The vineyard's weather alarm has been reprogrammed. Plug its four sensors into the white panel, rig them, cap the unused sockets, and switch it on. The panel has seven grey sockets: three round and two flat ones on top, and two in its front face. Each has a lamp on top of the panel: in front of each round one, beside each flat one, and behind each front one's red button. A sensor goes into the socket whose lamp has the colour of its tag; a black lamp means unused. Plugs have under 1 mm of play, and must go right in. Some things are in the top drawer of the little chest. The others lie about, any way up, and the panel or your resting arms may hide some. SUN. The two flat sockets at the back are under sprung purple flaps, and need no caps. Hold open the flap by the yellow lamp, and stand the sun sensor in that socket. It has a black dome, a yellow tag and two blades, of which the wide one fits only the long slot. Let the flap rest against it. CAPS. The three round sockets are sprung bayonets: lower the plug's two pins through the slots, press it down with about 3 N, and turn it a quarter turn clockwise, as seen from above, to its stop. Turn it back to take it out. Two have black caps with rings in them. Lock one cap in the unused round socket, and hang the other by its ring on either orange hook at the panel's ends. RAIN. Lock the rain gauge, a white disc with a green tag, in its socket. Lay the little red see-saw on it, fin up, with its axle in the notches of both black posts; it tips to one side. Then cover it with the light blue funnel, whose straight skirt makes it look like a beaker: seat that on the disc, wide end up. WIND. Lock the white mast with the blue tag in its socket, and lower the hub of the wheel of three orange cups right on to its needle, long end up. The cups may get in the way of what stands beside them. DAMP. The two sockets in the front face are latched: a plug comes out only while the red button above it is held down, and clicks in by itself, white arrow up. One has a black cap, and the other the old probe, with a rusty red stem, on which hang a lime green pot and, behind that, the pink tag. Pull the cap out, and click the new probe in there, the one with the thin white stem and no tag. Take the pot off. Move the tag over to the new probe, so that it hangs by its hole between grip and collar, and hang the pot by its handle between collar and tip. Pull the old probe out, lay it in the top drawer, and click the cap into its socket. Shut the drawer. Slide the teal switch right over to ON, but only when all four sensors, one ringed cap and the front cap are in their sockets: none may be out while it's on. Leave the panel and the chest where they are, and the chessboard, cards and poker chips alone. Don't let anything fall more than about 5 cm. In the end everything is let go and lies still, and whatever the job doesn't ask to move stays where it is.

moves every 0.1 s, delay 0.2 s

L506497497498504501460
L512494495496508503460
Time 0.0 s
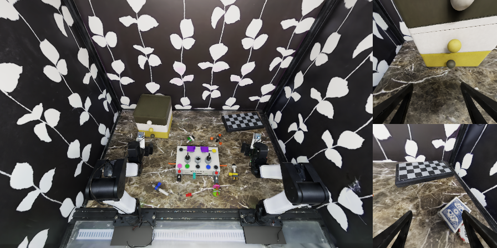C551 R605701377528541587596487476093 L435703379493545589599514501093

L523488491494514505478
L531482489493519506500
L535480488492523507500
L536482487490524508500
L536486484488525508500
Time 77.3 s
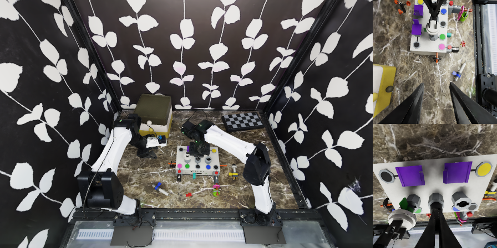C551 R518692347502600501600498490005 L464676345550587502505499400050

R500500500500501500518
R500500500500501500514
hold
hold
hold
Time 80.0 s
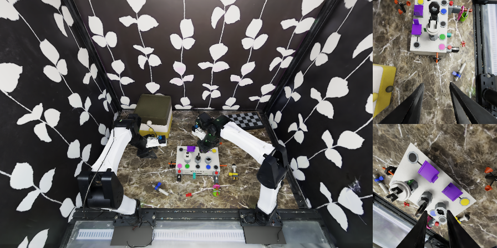C551 R525685354482598507576509564035 L464676345550587502505499400050

R496481515515470514500
R495483515515470514500
R496486514515470514500
R496488514515470515500
R495488514515472514500
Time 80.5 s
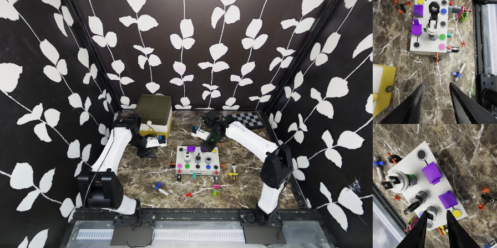C551 R527687357471596505552511585035 L464676345550587502505499400050

R494488513515474514500
R493487512514477513500
R493486509511483511500
R494486510510485510500
R495489509510486509500
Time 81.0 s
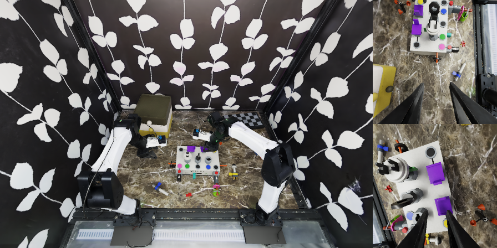C551 R528690360461592502525508596035 L464676345550587502505499400050

R496492509509486509500
R497496509508486508500
R496494509507488508500
R495493508506491507500
R495492506505494506500
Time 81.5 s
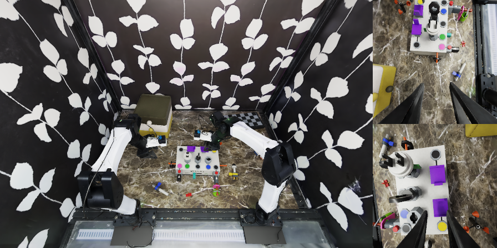C551 R528691361456590501511504599035 L464676345550587502505499400050

R495490506505496506500
R495490506505497505500
R496490506504497505500
R497491505504498504500
R498492504503499503500
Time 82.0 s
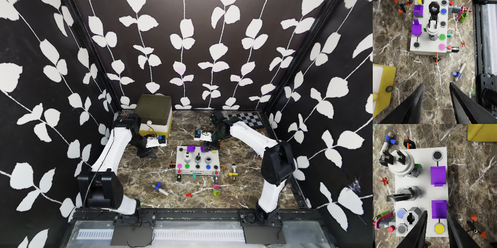C551 R528691362454589501506502600035 L464676345550587502505499400050

R498493503502500502500
R498494501
R499494501
R500494501
R500495501
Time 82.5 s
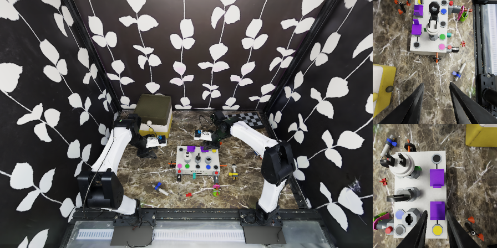C551 R527691363452588501504501600035 L464676345550587502505499400050

R500495501
R500495501
R500495501
R500496500
R500497500
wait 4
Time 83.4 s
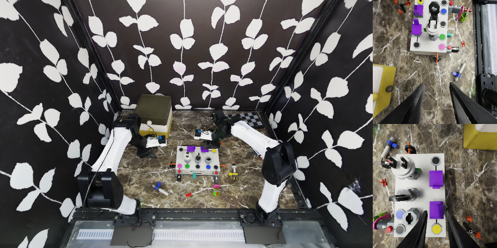C551 R527689363451587502505500600035 L464676345550587502505499400050

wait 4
R495507501501500501500
R490512503502499501500
R489515504
R489519501
R490523499
R491525497
R492526497
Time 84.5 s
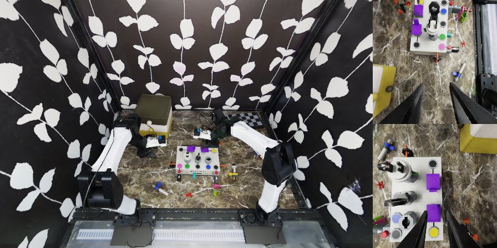C551 R525689365449586506505496600035 L464676345550587502505499400050

R494526498498499498500
R495528497497499497500
R496528496496499497500
R496527495496499497500
R497525495496499497500
